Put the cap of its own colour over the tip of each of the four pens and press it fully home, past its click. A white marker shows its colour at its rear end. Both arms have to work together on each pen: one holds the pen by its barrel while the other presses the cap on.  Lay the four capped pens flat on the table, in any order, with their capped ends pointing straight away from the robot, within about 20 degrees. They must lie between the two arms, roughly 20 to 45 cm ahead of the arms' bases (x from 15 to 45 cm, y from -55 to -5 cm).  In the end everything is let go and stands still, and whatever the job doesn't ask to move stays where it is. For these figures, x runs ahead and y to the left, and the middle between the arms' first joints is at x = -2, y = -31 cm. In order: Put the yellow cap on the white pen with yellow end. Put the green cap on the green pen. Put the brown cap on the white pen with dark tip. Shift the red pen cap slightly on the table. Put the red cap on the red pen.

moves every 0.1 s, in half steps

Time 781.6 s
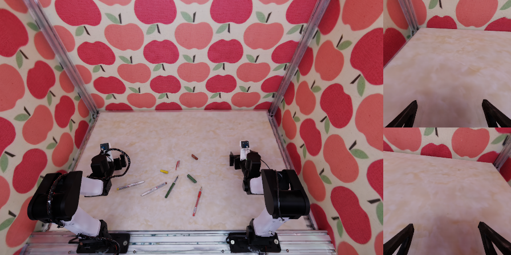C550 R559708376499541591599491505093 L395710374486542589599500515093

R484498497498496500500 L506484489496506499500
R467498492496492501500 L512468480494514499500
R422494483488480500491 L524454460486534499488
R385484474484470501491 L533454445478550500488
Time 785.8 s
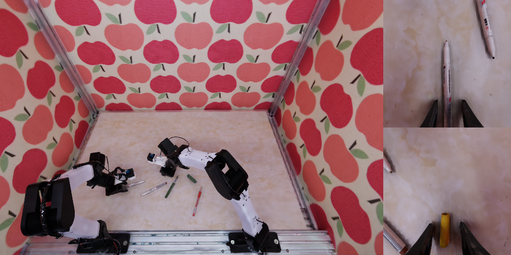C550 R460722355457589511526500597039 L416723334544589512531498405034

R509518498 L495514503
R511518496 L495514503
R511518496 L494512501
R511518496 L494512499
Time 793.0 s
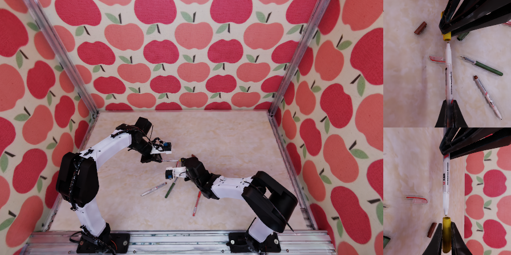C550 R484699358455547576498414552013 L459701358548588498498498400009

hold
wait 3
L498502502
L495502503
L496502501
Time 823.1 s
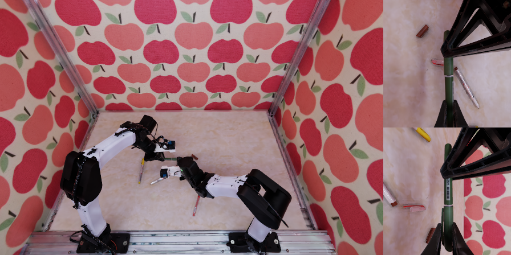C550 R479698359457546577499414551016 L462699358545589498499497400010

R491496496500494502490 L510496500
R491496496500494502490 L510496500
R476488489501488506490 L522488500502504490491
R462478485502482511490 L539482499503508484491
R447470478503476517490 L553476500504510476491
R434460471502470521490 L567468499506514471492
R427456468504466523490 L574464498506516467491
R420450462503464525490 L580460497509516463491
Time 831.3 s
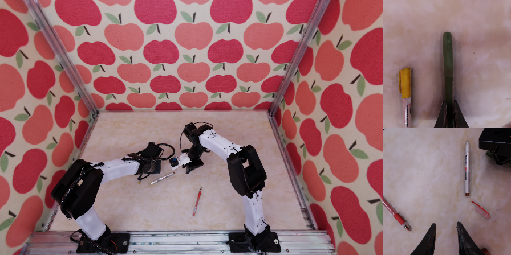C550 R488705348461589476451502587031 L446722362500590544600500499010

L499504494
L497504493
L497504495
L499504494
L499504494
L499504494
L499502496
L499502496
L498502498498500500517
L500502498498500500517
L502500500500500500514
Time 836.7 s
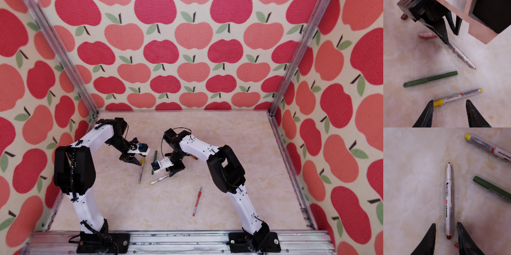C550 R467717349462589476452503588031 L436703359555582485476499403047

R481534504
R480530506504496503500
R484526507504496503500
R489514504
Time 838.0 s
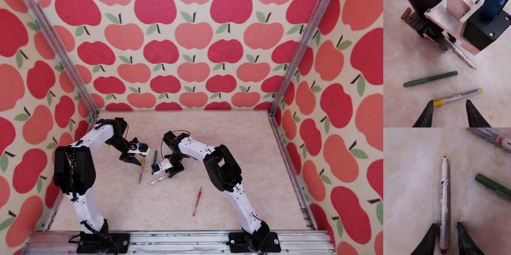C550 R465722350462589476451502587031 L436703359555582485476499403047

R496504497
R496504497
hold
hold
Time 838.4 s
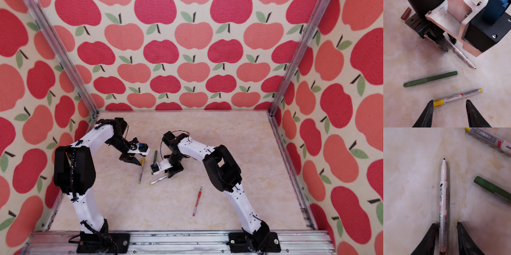C550 R465722350461589476450502587031 L436703359555582485476499403047

hold
R502502498
R502502500500500500469
R502502500500500500469
R505502497498502498488
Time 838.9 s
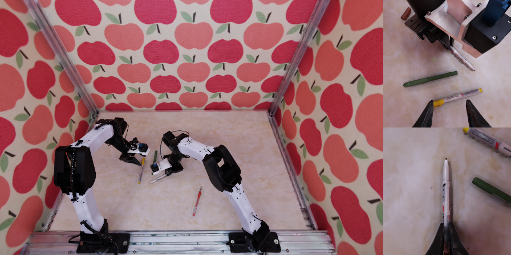C550 R464722351461589477450501587009 L436703359555582485476499403047

R507502497498502498492
R507502497498502498492
R507502497498500498492
R507462497
R507422497
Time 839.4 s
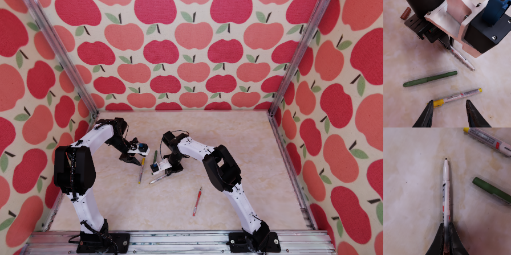C550 R464722350462589476450502587009 L436703359555582485476499403047

R507394497
R504372499
R549382497500508502492 L516502503
R594392496500516500492 L531502508
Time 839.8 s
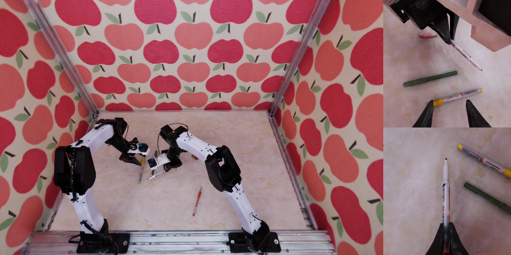C550 R465711350463590475450504587009 L436703359555582485476498403047

R643406497500528502492 L573504522
R667404511505536505492 L612508534
R671410520511542508492 L642516543
R661420523514542511492 L650520547
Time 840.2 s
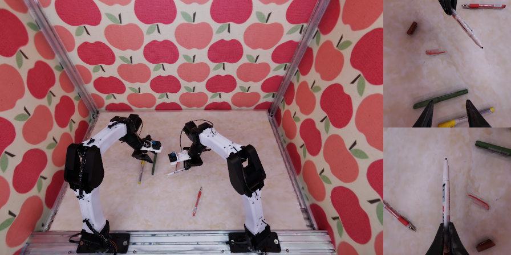C550 R492704350462590479469509595009 L453702362554583484473498404047

R655434517515542509492 L649526551498492498500
R656442515515542509493 L649530553498492498500
R654452515515538507492 L647540550498492498500
R650460512513532507492 L647548550500492498500
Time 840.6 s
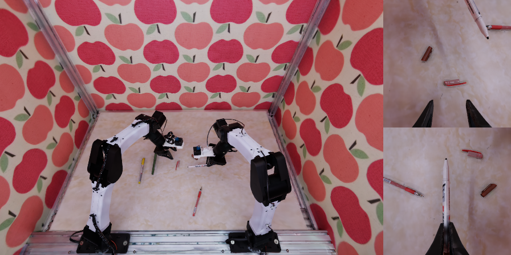C550 R518700353458590490492507599009 L477706369554583483474498404047

R613472507513520507492 L642552545500492500500
R582482499511512506493 L636552546500492500500
R540480491511504506492 L605542536500494500500
R514470492513498505493 L575534524498494500500
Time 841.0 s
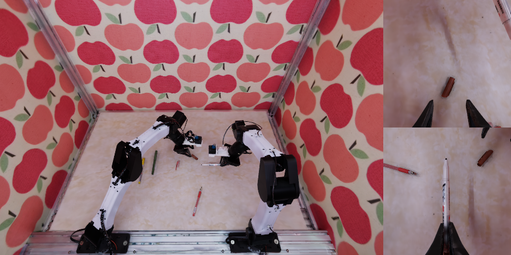C550 R531703354457590493501508600009 L497713376555582485475499403047

R502462498515498505493 L535524509495496503500
R502460500515500505493 L516516503
R502460500513502507493 L506516499
R502462498513502507493 L502518498
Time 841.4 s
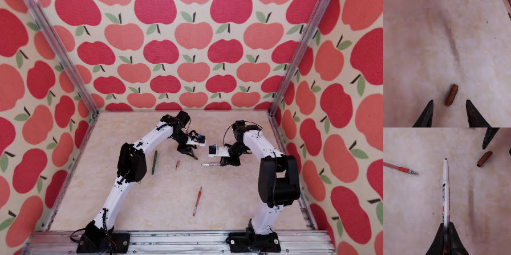C550 R531702354457590495500506600009 L500713377554583485476497403047

R500466498511500506493 L504518501
R498476498507500505493 L506518503
R498488498 L506516503
L506514503
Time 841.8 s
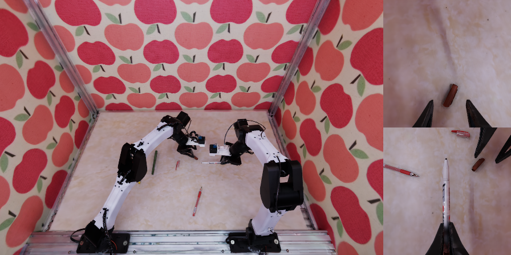C550 R531698354455589499499501600009 L500715376553583484477496403047

L505506505
L505498505
L504498503
hold
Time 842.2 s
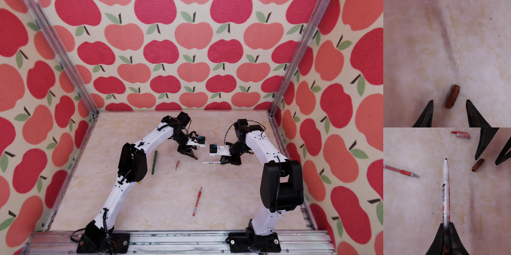C550 R531698354454589499500501600009 L500715377554583485477497403047

hold
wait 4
L503508496
L503516493500504498500
L506532491500506500500
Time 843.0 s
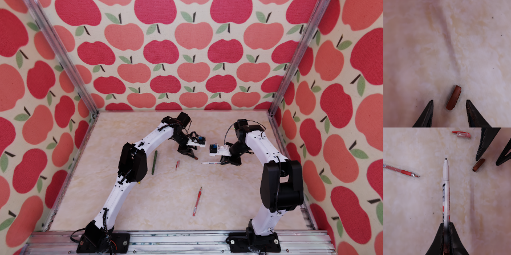C550 R531698353455589498500502600009 L500717377554583485477497403047

L504542489500508500500
L507538493502506498500
L503544493
L503532496
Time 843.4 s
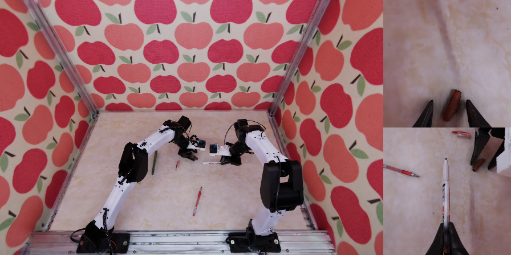C550 R531698353455589498500502600009 L501722376553583484476496403047

L502516498
L502508498
L499510494
L499508494
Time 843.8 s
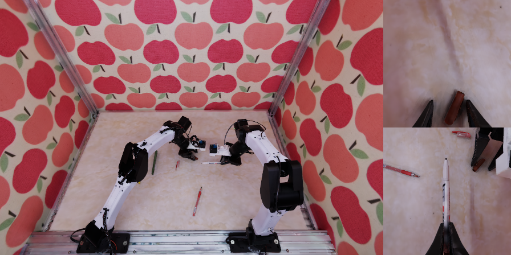C550 R531698353455589498500502600009 L501723377554583485475498403047

L499508494
L497508493
L497508493
L497508493
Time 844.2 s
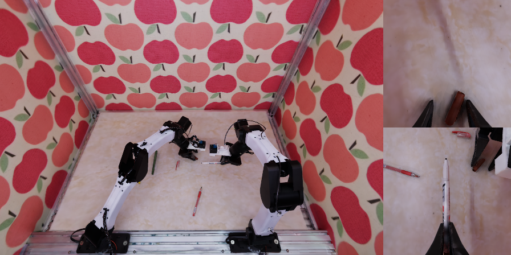C550 R531698353455589498500502600009 L501723377554582485474499403047

L497506493
L497506493
L497506493
L497506493496500501460
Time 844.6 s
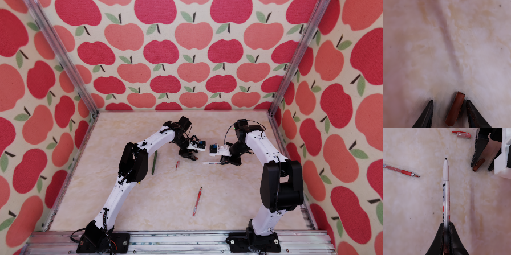C550 R531698353455589498500502600009 L501723377555582485474500403037

L497506493496500501460
L495506493495500503474
L495506493495500503488
L497506495497500504488
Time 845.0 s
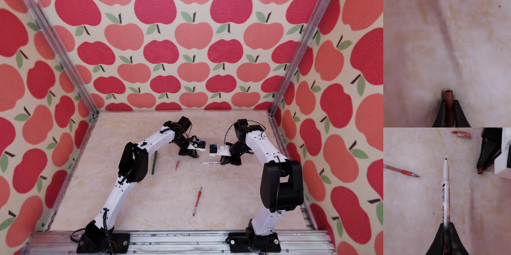C550 R531698353455589498500502600009 L502723377555582485474500404013

L497506495498500502488
L497456495
L497404495
L498394498
L500396502505500497490
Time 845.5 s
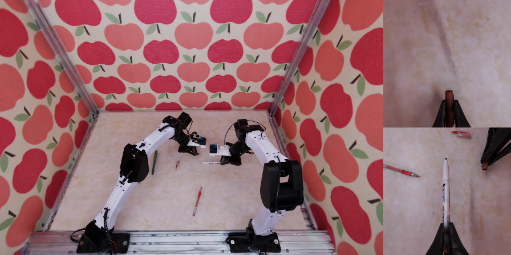C550 R531698353455589498500502600009 L501714376553583483474497404013

L474404479
L454396463
L432400450516498493490
L427388456538494485490
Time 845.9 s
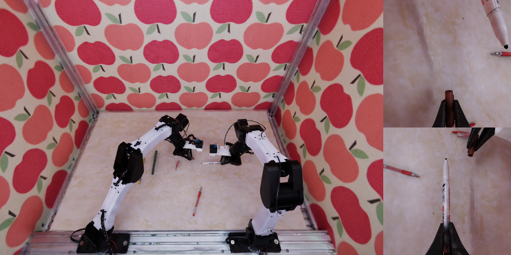C550 R531698353455589498500502600009 L492710363547584474474485405013

R489500504 L437392480566490474490
R478500508 L459402521592486467490
R446500518 L477418545602482465490
R415498529 L484426552606480467490
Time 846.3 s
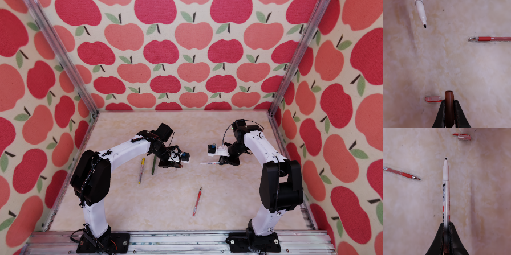C550 R527697353454589497499502600009 L479706352552585498476512404013

R393498537 L489416559608478468490
R390502542 L488404561610476468490
R418506535500508498492 L490392561612478470490
R441508530501510496493 L486384561612476470490
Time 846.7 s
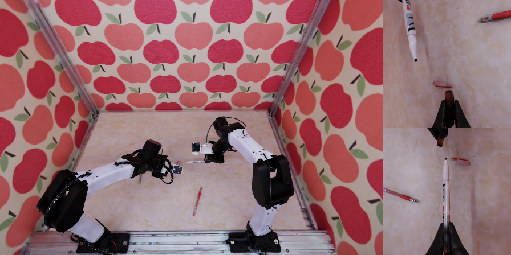C550 R511697355454589496497503600009 L473706351555576534484549414013

R470506527501510496493 L493388560607478474490
R483506525502508498493 L497392558605478475490
R490506522 L522416557582484477490
R492508521 L539438554564488476490
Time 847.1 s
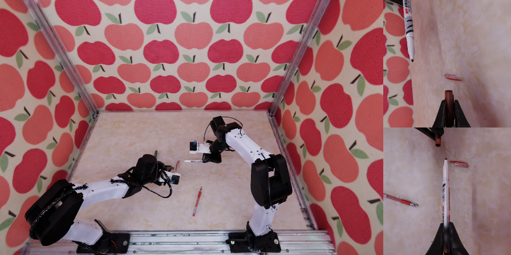C550 R510697355455589497500504600009 L471707352554561558487574434013

R492508519 L539430554548490474490
R492508519 L526428546537492477490
R493506517 L515416539533492478490
R493502513 L514416533528494479490
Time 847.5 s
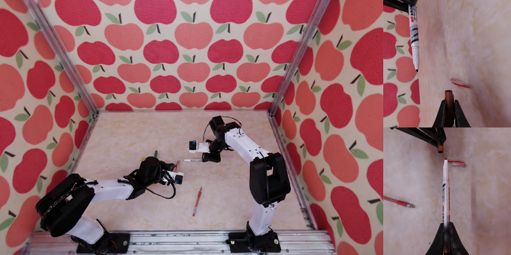C550 R509698357455589498501503600009 L474708355554555564490579440013

R495498505 L513424529524496480490
L512428525522496482490
L512432523522496482490
L510440520519498485490
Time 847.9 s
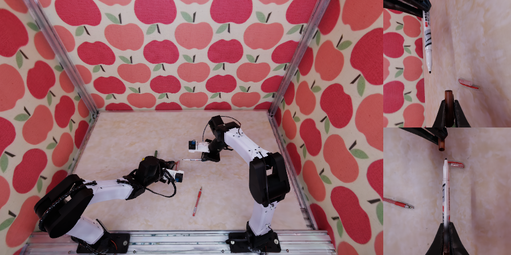C550 R508698358455589498501502600009 L474703357555549568494583444013

L509454516514498488490
L506474509507500493490
L503486507
L501492504
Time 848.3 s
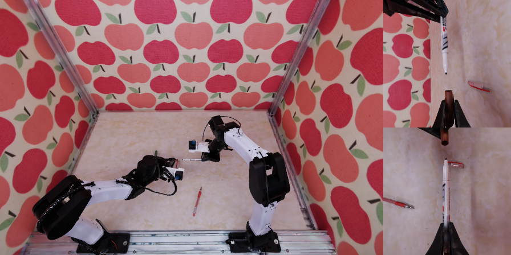C550 R509698358455589498501502600009 L475699358556544570497586448013

L502494502
L502498500
hold
L500504498
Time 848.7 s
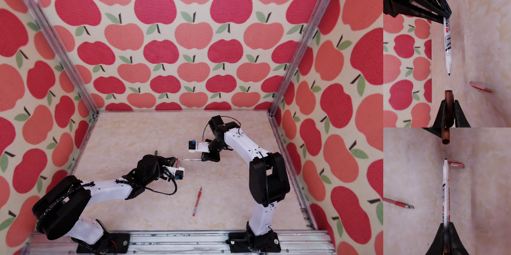C550 R509698358455589498501502600009 L475698359557543570498586449013

L503504496
L503504496
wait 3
R500502498499502504493 L502502498
R501504496500504508493 L506502499
R499506494500504508493 L512502500
R500504492499504508493 L520504500
R499496494501502506493 L519510497
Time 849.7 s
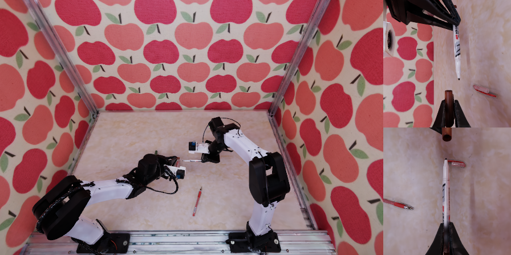C550 R508700358455589498502503600009 L478696359558541570498587450013

R498490498501502506492 L513518498495496503490
R501490496501502506493 L504522501493496503490
R501492496501502506493 L500522502493494503490
R499492494 L498520502495496503490
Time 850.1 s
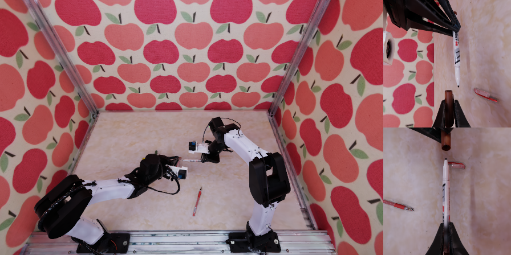C550 R508699357453588498502503600009 L480696359559541570498587450013

R499494496 L496520499495496503490
L496522499495496503490
L498522500495496503490
L498520498495498503490
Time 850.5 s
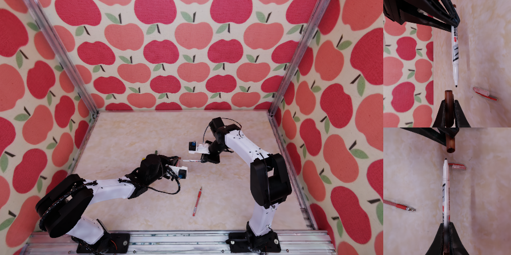C550 R508698357453588499502503600009 L479697359557542571498586450013

L501514496
L501506496
L500504498
L500504498
L500502498
hold
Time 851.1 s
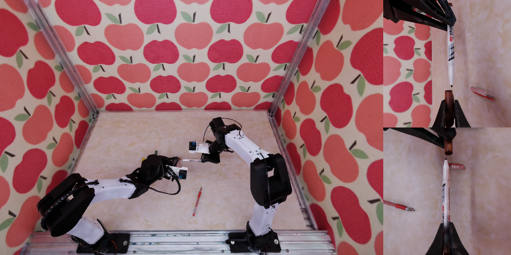C550 R508698357452588499502502600009 L479698359556543570498586449013

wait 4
R502500502
R501500506
R501500506
R501500506
R501500506
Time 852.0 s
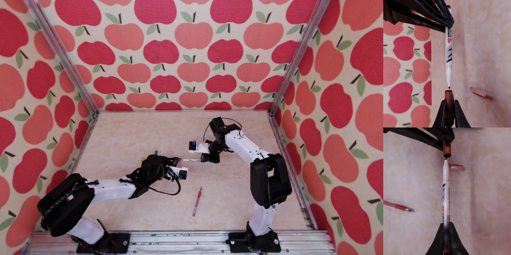C550 R508698357452588499502502600009 L479699359557544570497586449013

R501500506
R500500508
R501502506
R499504506
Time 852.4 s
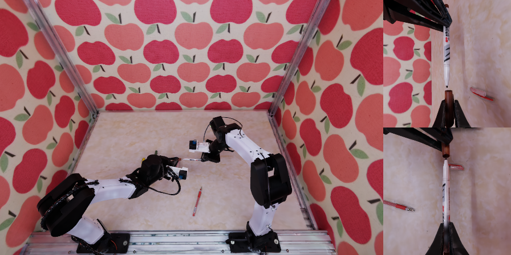C550 R508697358452588499503502600009 L479698359557544570497586449013

R497506504
R497506504
R500504502
hold
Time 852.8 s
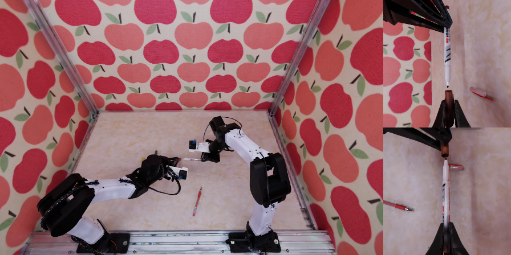C550 R508698358452588499502503600009 L479698359557544570497586449013

hold
L502500500
L506500501
L510500502
L516500501
L522500502
L526498501
L529498499
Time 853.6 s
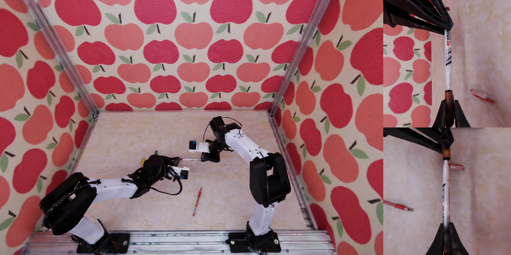C550 R508698358452588499502502600009 L481699359556544570497586449013

L529498499
R492500500 L531498500
R484500501 L533498500
R484498501500502502493 L529496497
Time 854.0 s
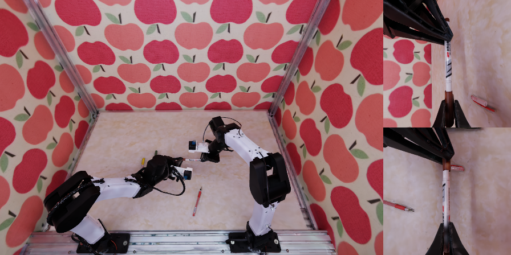C550 R508698358452588499501502600009 L484699359557544570497586449013

R485498503 L521494498498500498490
R481496503499502504492 L523490498501504496490
R479494502 L525490497501506496490
R479494502 L525490497501506496490
R481494503 L525488497501506496490
R481492503 L523488496501506496490
R481492503 L523488496501506496490
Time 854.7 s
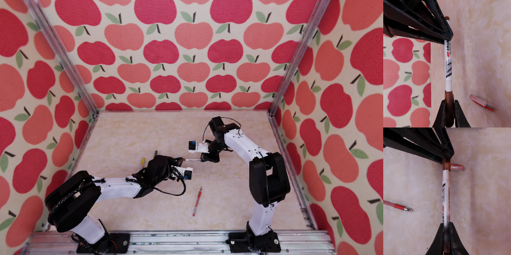C550 R508699358453588499501502600009 L484699359556544570497586448013

R481492503 L525488497501506494490
R483492503501502506492 L525486495501506494490
R483492503501500506492 L525486495501506494490
R485492503501500506492 L523486494503506494490
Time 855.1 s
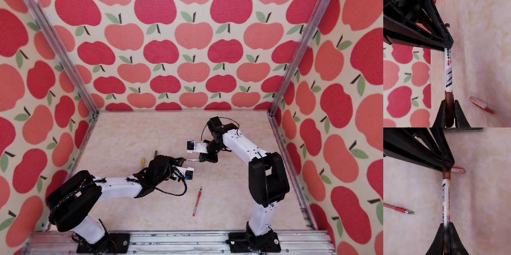C550 R506698357452588498501503600009 L485699359556544570497585448013

R497494506 L515488499503504496490
R497494506 L513488498503504496490
R483488505502498511492 L526480491503510493490
R469482504505494517492 L538472483504516489490
R455474504506492523492 L552462475505522483490
R440466503507488530492 L565452468506528479490
R434462504508486532492 L572448463506532477490
R426458502507486536492 L579442460509536475490
R428458503509486536492 L577442460507536475490
